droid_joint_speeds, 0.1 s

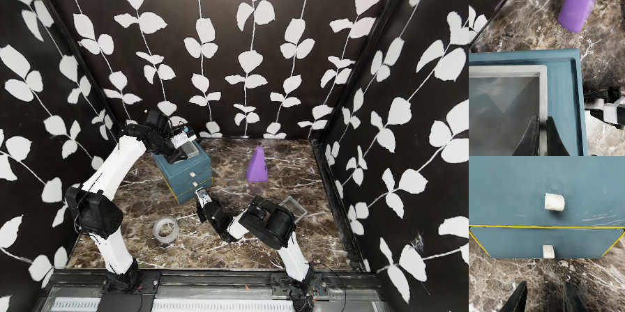R joints 58 119 47 48 21 8, 316 80 50, 76 53 -38, 57 -82 1, 38. L joints -13 106 109 -66 20 35, 411 140 248, 31 -45 -84, -82 -58 1, 8. Camera -124 -57 904, 64 -1 -77, 1 -100 2

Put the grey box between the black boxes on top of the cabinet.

[0.01, 0.00, 0.01, -0.02, 0.01, 0.00, 0.60, 0.00, 0.00, -0.01, 0.01, 0.00, 0.00, 1.00]
